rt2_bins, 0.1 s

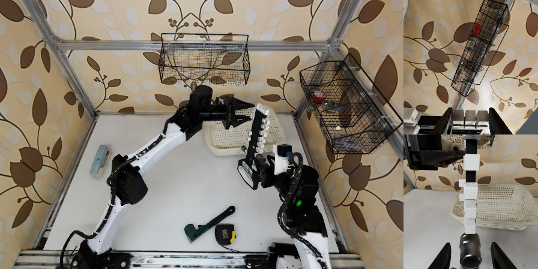R 279 -258 261, 90 35 -26, 32 -94 -15, 46. L 416 -213 352, 11 -99 -8, 37 -3 93, 40. Camera -116 -59 889, 63 1 -78, 1 -100 -1

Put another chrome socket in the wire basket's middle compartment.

0 128 128 128 128 128 128 249 128 128 128 128 128 128 255
